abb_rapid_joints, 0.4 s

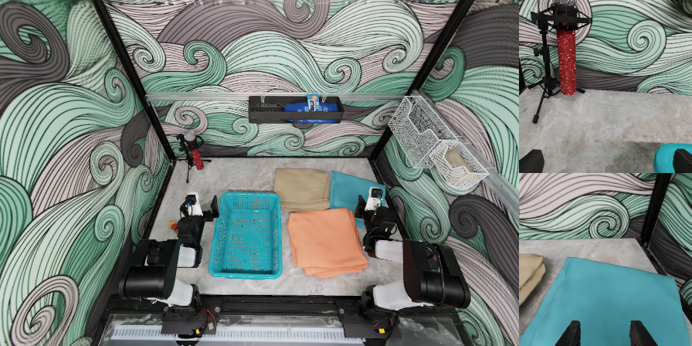R joints -10 86 20 54 1 -3, 387 -371 137, 96 -17 -20, -17 -98 6, 36. L joints 1 87 12 73 2 -5, 367 301 155, 100 -3 -4, -3 -100 9, 94. Camera -105 63 881, 64 1 -77, 1 -100 -1
T_ROB_R: MoveAbsJ [-9.7,85.8,19.9,54.1,0.5,-3.4], vmax, fine, tool0;
T_ROB_R: g_MoveTo 36.2;
T_ROB_L: MoveAbsJ [0.7,86.9,11.5,73.1,2.3,-5.0], vmax, fine, tool0;
T_ROB_L: g_MoveTo 94.2;

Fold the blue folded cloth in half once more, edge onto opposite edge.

T_ROB_R: MoveAbsJ [-19.1,98.8,47.8,12.0,7.4,-11.5], vmax, fine, tool0;
T_ROB_R: g_MoveTo 36.3;
